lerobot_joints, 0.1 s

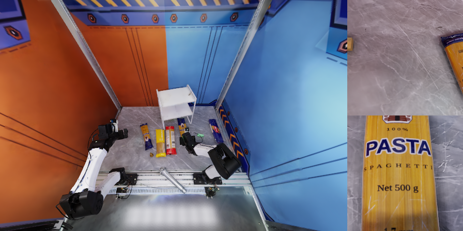R joints 32 84 27 11 20 17, 316 -178 51, 74 5 -67, 10 -99 3, 89. L joints 8 53 48 -38 1 0, 284 343 211, 72 10 -69, 14 -99 1, 96. Camera -127 -67 890, 65 0 -76, -1 -100 -1
{"right_j1.pos": 32.3, "right_j2.pos": 84.2, "right_j3.pos": 26.6, "right_j4.pos": 10.8, "right_j5.pos": 20.0, "right_j6.pos": 17.4, "right_grip.pos": 92, "left_j1.pos": 8.0, "left_j2.pos": 52.9, "left_j3.pos": 47.6, "left_j4.pos": -37.6, "left_j5.pos": 0.9, "left_j6.pos": 0.1, "left_grip.pos": 99}

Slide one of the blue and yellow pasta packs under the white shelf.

{"right_j1.pos": 28.9, "right_j2.pos": 96.0, "right_j3.pos": 29.6, "right_j4.pos": 25.0, "right_j5.pos": 15.8, "right_j6.pos": 13.0, "right_grip.pos": 93, "left_j1.pos": 8.0, "left_j2.pos": 52.9, "left_j3.pos": 47.6, "left_j4.pos": -37.6, "left_j5.pos": 0.9, "left_j6.pos": 0.1, "left_grip.pos": 99}
